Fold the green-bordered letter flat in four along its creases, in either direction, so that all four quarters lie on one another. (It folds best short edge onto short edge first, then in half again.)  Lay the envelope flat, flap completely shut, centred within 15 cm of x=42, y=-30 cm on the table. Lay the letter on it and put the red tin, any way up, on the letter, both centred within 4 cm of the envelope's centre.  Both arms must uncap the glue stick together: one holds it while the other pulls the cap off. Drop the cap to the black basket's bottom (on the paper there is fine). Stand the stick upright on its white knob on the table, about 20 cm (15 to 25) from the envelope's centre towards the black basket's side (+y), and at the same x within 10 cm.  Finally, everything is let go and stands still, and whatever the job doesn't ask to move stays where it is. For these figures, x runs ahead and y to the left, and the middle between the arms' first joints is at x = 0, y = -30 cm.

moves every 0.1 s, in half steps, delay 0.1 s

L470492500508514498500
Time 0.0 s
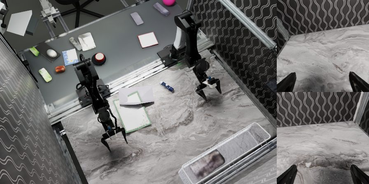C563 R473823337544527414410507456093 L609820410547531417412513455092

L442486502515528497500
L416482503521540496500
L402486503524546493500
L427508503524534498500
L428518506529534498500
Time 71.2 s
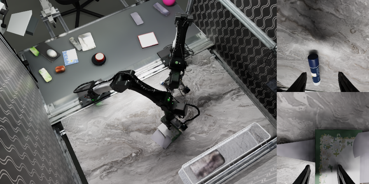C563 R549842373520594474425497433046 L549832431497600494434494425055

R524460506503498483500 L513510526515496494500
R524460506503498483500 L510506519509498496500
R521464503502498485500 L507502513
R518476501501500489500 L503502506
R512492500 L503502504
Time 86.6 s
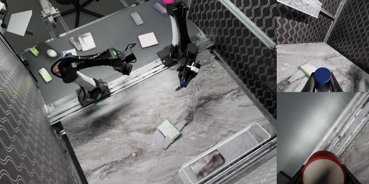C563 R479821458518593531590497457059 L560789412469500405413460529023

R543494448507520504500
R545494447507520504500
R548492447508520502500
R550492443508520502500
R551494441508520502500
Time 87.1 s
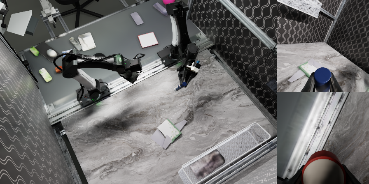C563 R489821444523593527579498439059 L560789412469500405413460529023

R539494462507512499500
R539496462507512499500
R545494456507514499500
R547494453508516498500
R553496447506516497500
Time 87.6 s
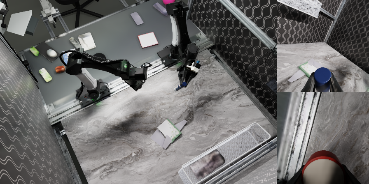C563 R497821432526594523568499427059 L560789412469500405413460529023

R551496446506516497500
R556496442506518497500
R558498436507518495500
R558498436507518495500
R560500433506518497500
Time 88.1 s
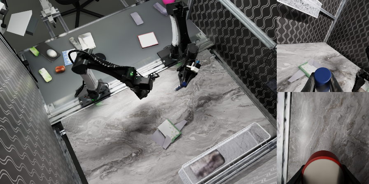C563 R506821418529594518555499417059 L560789412469500405413460529023

R544498458506510497500
R544500458507510495500
R543502451506512497500
R550504439506516497500
R556506433506518497500
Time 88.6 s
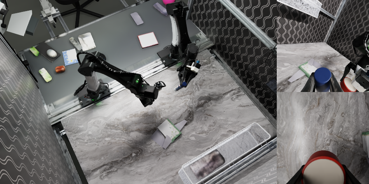C563 R514821406532594515546498411059 L560789412469500405413460529023

R556506433506518497500
R549506440506516497500
R550508439506516497500
R550510436505516498500
R542508450505514498500
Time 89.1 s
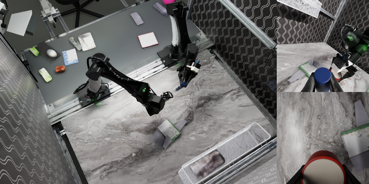C563 R524822393535593511535498406059 L560789412469500405413460529023

R540512449507514499500
R540516445506516501500
R550520436506516501500
R548526435506518501500
R542530441507516504500
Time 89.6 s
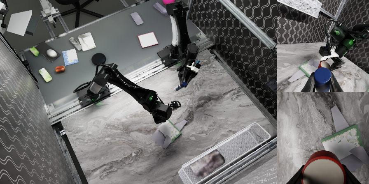C563 R534824381538592508526497404059 L560789412469500405413460529023

R535530451507514504500
R526528462507512504500
R517532473507510504500
R512534479507508504500
R512534482505506503500
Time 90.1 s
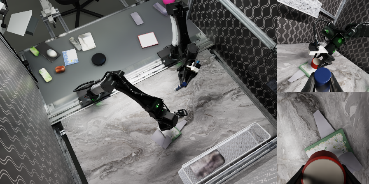C563 R541828372538592506519498402059 L560789412469500405413460529023

R512532484505506503500
R512526482503506502500
R515522481503506499500
R513522480
R512524482
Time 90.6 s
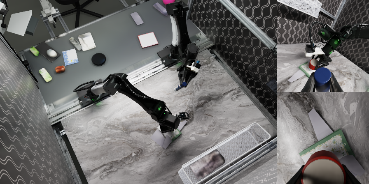C563 R543831371536593506517500401059 L560789412469500405413460529023

R512524482503504499500
R511520485
R510514487
R507510488
R507510488
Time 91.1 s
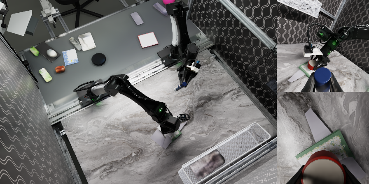C563 R544833370536593506516500401059 L560789412469500405413460529023

R506512490
R506512490
R504512493
R502506497
hold
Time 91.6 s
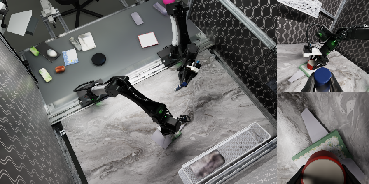C563 R544835368536593505514500401059 L560789412469500405413460529023

R503498504
R503498504
R503498504
R503498504
hold
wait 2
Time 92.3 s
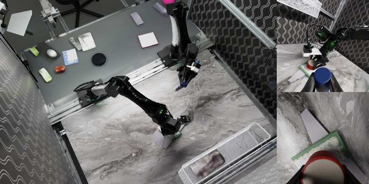C563 R545835368537593506514501401059 L560789412469500405413460529023

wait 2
R502514501
R504528500
R504540500
R501552503
R495554504
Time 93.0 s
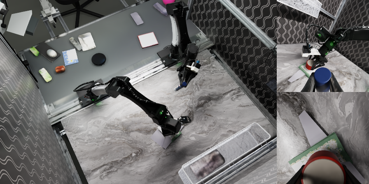C563 R546836367538592505514500401059 L560789412469500405413460529023

R492554507
R492546507
R492538507
R492528507
R492524507
